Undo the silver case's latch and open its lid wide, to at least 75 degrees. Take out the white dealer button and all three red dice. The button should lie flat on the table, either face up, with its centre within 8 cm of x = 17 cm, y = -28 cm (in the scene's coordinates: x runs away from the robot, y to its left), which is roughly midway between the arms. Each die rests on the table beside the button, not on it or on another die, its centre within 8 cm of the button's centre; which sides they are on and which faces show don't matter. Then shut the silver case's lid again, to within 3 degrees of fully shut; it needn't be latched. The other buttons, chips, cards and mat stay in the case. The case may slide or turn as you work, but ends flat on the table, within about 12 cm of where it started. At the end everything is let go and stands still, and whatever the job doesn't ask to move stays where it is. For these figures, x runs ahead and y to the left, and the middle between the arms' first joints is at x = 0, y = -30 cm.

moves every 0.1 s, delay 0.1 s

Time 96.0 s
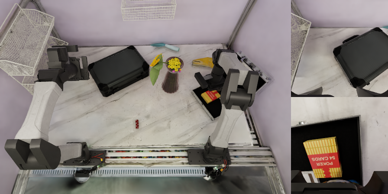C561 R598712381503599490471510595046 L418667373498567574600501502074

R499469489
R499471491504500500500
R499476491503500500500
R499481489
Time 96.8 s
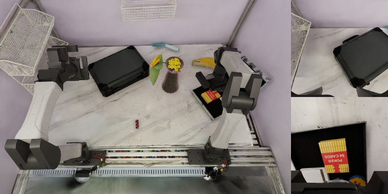C561 R597705376503599489471512595046 L418667373498567574600501502074

R500485497503500500500
R500486499503500500500
R500486500503500500500
R501486500504500500500
R500487500504500499500
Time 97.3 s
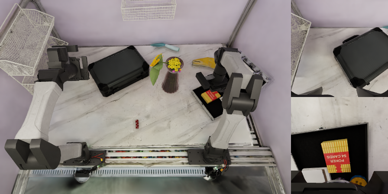C561 R597705375503599489471512595046 L418667373498567574600501502074

R500490501
R500496500
R501502499
R500503499
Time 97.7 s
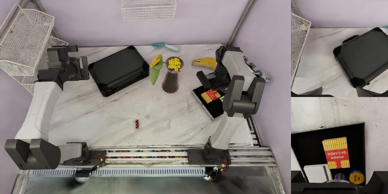C561 R597700375504600493471508595046 L418667373498567574600501502074

R500503500
R500503500
R501503499
R501503499
R500503500
R500502500
R500502500
R501502500
R500502500
hold
R500502500
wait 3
R491501489
R482501477500501499500
R475497467501502498500
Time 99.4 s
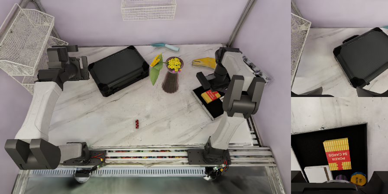C561 R596703373504599490471511595046 L418667373498567574600501502074

R479487478505502498500
R480482482508503497500
R480485480509504497500
R476490471506504496500
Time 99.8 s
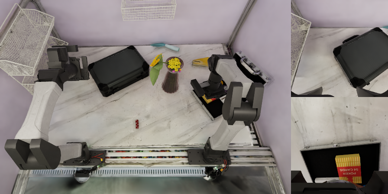C561 R589703363506599489472512595046 L418667373498567574600501502074

R480490478505503498500
R480490480506504498500
R478491479506504497500
R472492471505504497500
